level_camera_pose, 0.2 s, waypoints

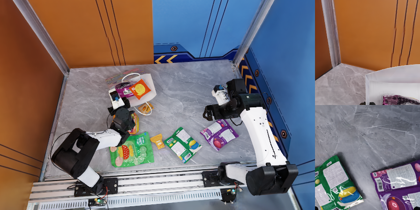R 258 751 393, -24 93 28, 96 18 22, 91. L -221 738 496, -49 -5 87, 87 0 49, 3. Camera 954, 0 86 51, 100 1 0
R565688348476593528596518522091 L445684374451495587587500549003

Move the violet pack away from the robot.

R571694342478595523593513535092 L445684374451495587587500549000
